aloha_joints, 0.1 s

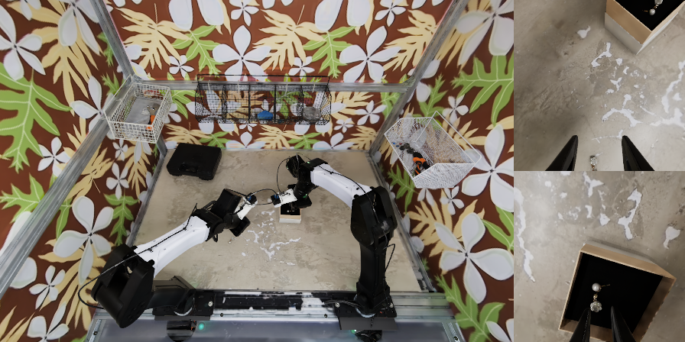R joints 28 118 96 -66 -9 -78, 342 -90 85, -5 16 -99, 96 26 0, 21. L joints -33 75 43 -23 6 11, 267 110 108, 40 -40 -82, -72 -69 -2, 43. Camera -116 60 885, 63 0 -78, 1 -100 0
[-0.580, 1.310, 0.754, -0.400, 0.097, 0.193, 0.45, 0.480, 2.056, 1.672, -1.151, -0.156, -1.363, 0.22]

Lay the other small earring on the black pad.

[-0.519, 1.285, 0.727, -0.556, 0.130, 0.293, 0.46, 0.479, 2.021, 1.707, -1.218, -0.151, -1.367, 0.21]
